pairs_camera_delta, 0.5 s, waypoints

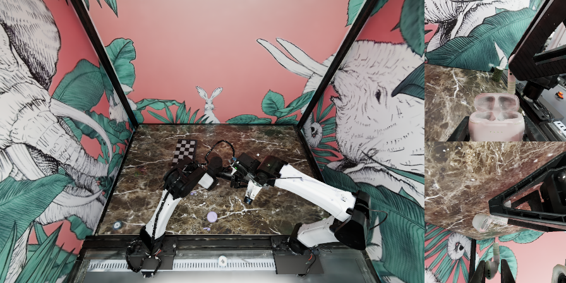R 201 150 758, 22 14 97, -88 -40 26, 14. L 184 186 816, 94 23 -24, -33 49 -81, 49. Camera 880, 1 -63 -77

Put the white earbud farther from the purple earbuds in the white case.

R: position x=+0 y=+11 z=+12 rotation rx=+1.3 ry=+1.2 rz=+7.3 grip=-4 | L: position x=+0 y=+0 z=+0 grip=-42
